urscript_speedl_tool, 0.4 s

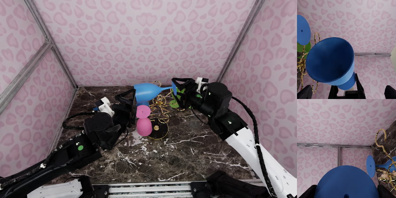R 115 442 431, -63 13 77, 15 99 -4, 74. L -55 430 349, 40 2 91, 1 -100 2, 93. Camera 858, 0 77 64, 100 0 0

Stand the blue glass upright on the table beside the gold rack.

speedl(in_tool([-0.017, 0.014, 0.012, 0.01, 0.06, 0.12]), a=5) # right
rq_move(87) # right
speedl(in_tool([0.002, -0.002, 0.000, 0.00, 0.01, 0.00]), a=5) # left
rq_move(0) # left
